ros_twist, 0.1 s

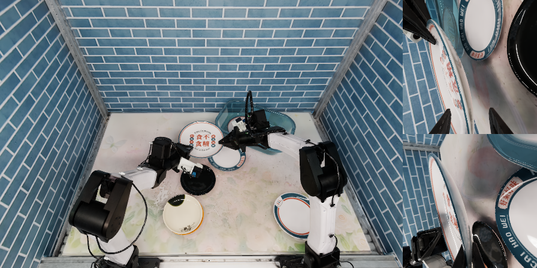R 454 -31 122, 19 84 -51, -7 -51 -86, 6. L 407 111 118, 67 -56 -49, -36 33 -87, 44. Camera -127 67 878, 64 -1 -77, -1 -100 0

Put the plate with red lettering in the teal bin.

right_twist: {linear: {x: 0.001, y: -0.001, z: 0.010}, angular: {x: 0.01, y: -0.04, z: 0.00}}
right_gripper: {position: 0.000}
left_twist: {linear: {x: -0.097, y: 0.071, z: 0.029}, angular: {x: 0.02, y: 0.18, z: 0.10}}
left_gripper: {position: 0.045}
